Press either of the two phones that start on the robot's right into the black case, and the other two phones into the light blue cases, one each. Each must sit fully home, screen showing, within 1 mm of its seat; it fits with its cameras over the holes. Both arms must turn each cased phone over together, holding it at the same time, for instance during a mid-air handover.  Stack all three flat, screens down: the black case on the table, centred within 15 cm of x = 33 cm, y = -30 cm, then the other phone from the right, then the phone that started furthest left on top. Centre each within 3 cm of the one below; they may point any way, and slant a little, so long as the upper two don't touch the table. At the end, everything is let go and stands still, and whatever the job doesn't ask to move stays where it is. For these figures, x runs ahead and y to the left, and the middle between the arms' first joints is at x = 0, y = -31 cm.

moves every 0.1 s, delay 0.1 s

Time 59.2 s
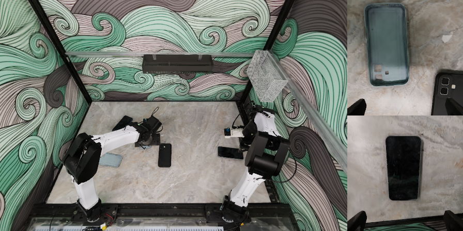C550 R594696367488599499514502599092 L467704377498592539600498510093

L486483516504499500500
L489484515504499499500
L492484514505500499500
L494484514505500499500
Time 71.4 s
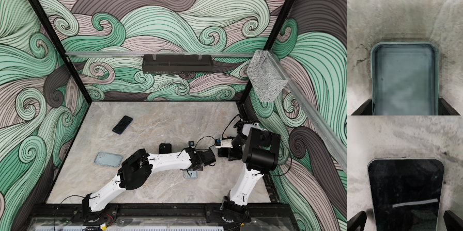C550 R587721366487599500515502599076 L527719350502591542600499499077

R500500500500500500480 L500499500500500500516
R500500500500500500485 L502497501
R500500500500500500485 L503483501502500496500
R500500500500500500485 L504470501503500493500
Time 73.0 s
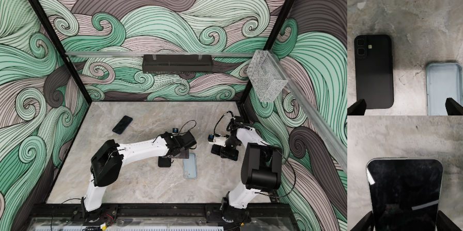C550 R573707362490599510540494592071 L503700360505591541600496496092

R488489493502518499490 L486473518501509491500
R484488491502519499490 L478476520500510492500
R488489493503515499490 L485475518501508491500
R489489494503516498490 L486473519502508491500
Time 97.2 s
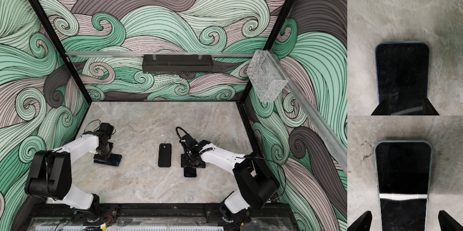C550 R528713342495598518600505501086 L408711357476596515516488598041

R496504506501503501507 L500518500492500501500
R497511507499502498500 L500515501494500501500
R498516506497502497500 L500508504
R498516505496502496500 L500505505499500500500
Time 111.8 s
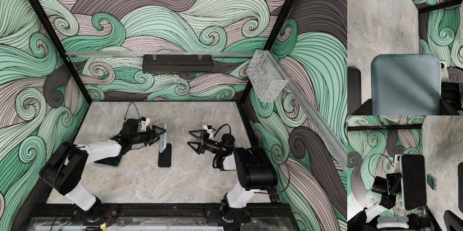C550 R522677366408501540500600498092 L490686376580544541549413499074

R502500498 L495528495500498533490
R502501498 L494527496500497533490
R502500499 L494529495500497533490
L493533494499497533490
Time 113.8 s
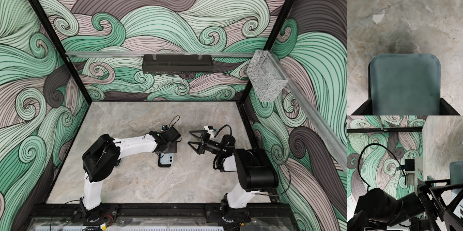C550 R523677366409501542500600498092 L495711371511590543599489499074

L484519495497499512490
L484517495497499512490
L485516495497499512490
L485515495498499511490
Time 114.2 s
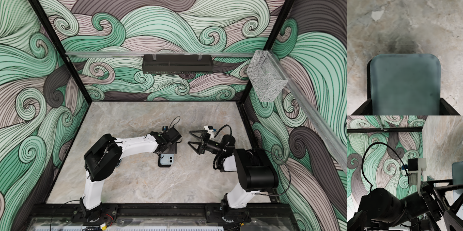C550 R523677366409501542500600498092 L495713370510590542599490499074

L485515495498499511490
L484515495498498511490
L485514495497499510490
L488509496498499508490
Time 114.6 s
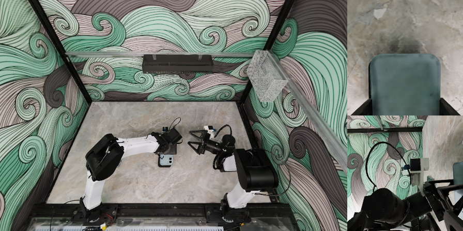C550 R523677366409501542500600498092 L493716370504591541600496499074

L493503498499499505490
L494501498499499503490
L497501499
hold
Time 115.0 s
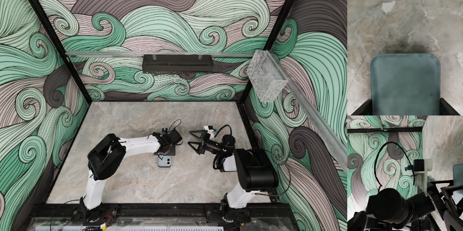C550 R523677366409501542500600498092 L491716369500591541600500500074

hold
hold
hold
hold
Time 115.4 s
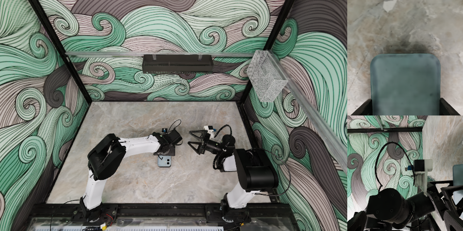C550 R523677366409501542500600498092 L491716369500591540600501500074

L501499500500500500520
L500499500500500500520
L499499499500500500516
L497502498
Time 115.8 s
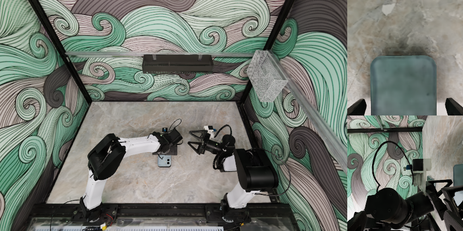C550 R523677366409501542500600498092 L492715370500591541600500500092

L497490498501500499500
L498478498503500496500
L498463498506500493500
L497450497508500490500
L491449496507497490500
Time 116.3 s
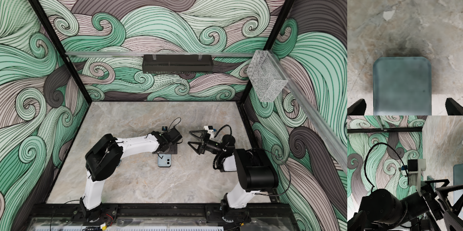C550 R523677366409501542500600498092 L492708370505589545600495500092

L486456495505494492500
L476470492502489495500
L467480489499485497500
L456488487496480498500
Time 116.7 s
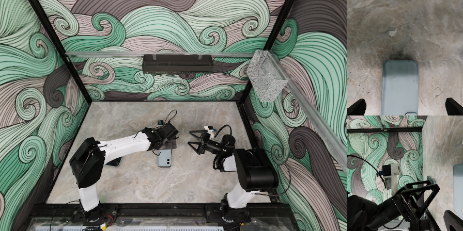C550 R523677366409501542500600498092 L490695369509586550599486506092

L449492488494476498500
L445496487493473499500
L445498485493472499500
L445501483492472499500
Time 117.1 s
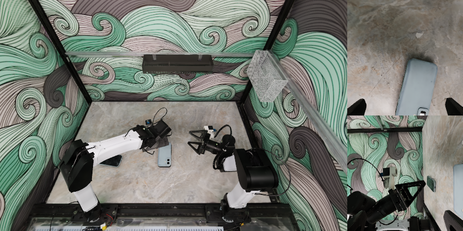C550 R523677366409501542500600498092 L476692368499588547594484530092

L445502482492472499500
L445503482492472499500
L446504481492472499500
L446506480492473499500
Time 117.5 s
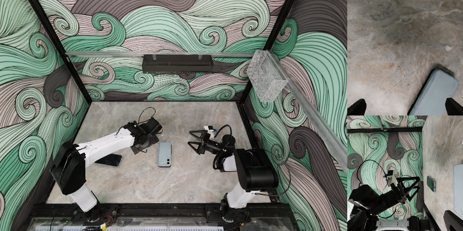C550 R523677366409501542500600498092 L462692366489591541581485556092

L447507479491473499500
L448508478491473499500
L451509477490473498500
L452512475490473498500
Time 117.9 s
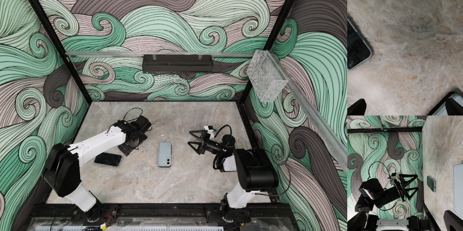C550 R523677366409501542500600498092 L446693364479592532562487577092

L452513475489474497500
L456514474490476497500
L462512475490478497500
L470511476491482497500
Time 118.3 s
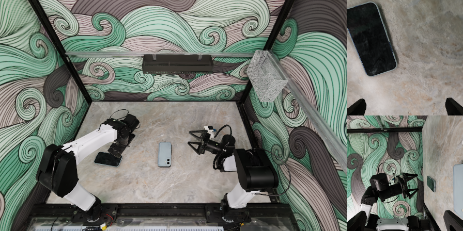C550 R523677366409501542500600498092 L431696362474594520539491591092

L482509479493488497500
L485509479493491497500
L487509480493492497500
L485508481493491497500
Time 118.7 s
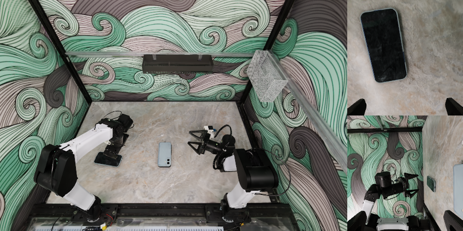C550 R523677366409501542500600498092 L426697361473595515529493595092

L487508481493492498500
L489508480493493498500
L490509480493494498500
L489509480493494498500
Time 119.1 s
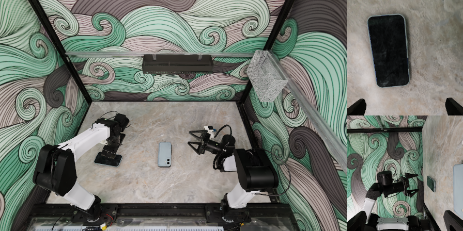C550 R523677366409501542500600498092 L422698360473595513522493597092

L489509480493494498500
L493507481493495498500
L496506482494497498500
L498506482494498498500
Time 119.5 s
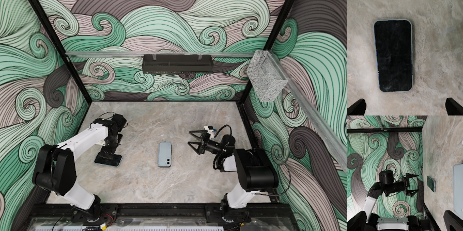C550 R523677366409501542500600498092 L420699360473596511518494598092

L498506483494498498500
L498506483494498498500
L499506483494499498500
L499504485495499498500
L500501490497499499500
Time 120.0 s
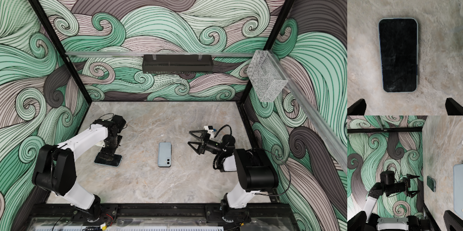C550 R523677366409501542500600498092 L420700356473596506517498599092

L500499495
L500500498
hold
hold
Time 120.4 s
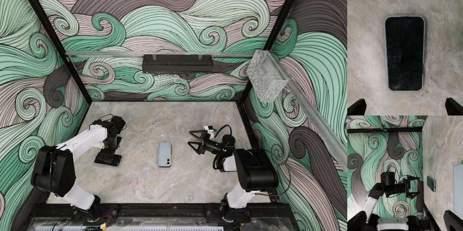C550 R523677366409501542500600498092 L420700355474596505516499599092

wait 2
L495514501502501499500
L490527502505501499500
L488532505507501499500
L492528513508502498500
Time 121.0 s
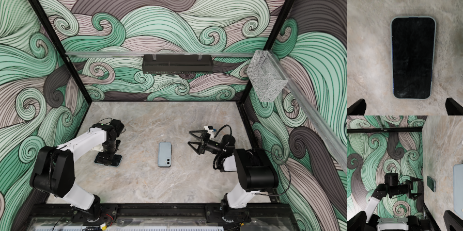C550 R523677366409501542500600498092 L416708351474596503514501599092

L495521520509503498500
L497518520507503499500
L497518516505503499500
L498515513503503500500
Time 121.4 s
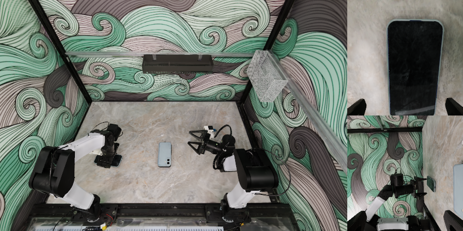C550 R523677366409501542500600498092 L414713354475596508514495599092

L498514511501502500500
L499512510500502500500
L499513509498502501500
L499513508498502501500
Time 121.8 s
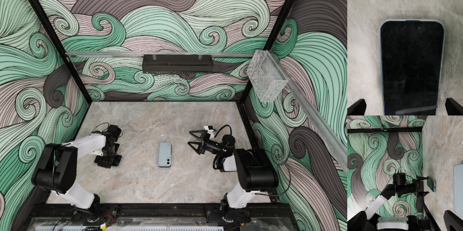C550 R523677366409501542500600498092 L414716354475597507514497599092

L499512508498502501500
L499509509
L499506510
L499506510
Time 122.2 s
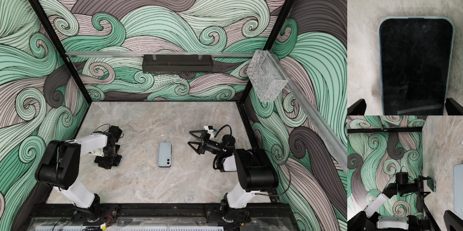C550 R523677366409501542500600498092 L414718354474597504514499599092

L499506510
L499506510
L499506509
L499506510
L499504508
L501499506
L501496505
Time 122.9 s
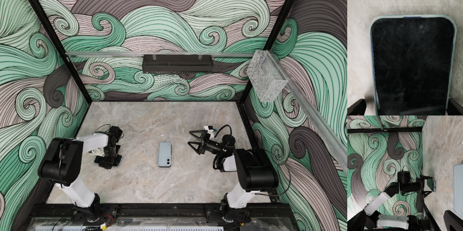C550 R523677366409501542500600498092 L413721355474597504515500599093

L501496504
L500496502
L500497501
L500498499
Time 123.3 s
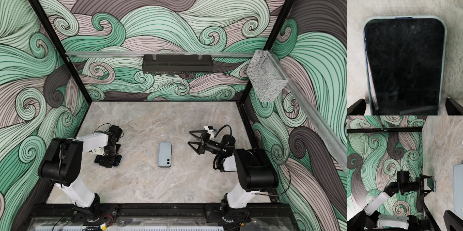C550 R523677366409501542500600498092 L413720356474597505516499599093

L500498499
L499498499
L499498499
L499498499
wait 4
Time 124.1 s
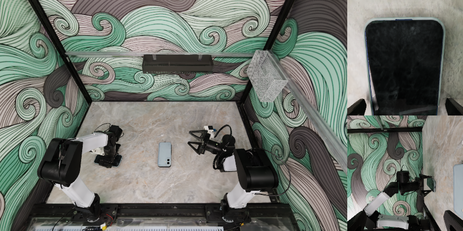C550 R523677366409501542500600498092 L413720356474596506516498599093

hold
hold
hold
L500500500499500500463
L500500500499500500463
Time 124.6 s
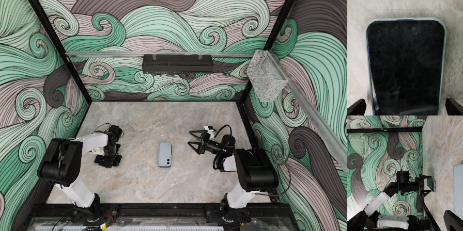C550 R523677366409501542500600498092 L413720356474596505516499599075

L500501500499500500481
L500501500499500500483
L501501501500500500483
L501501501500500500483
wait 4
L501488500506500498490
L501475501512501497490
L507464502517503494490
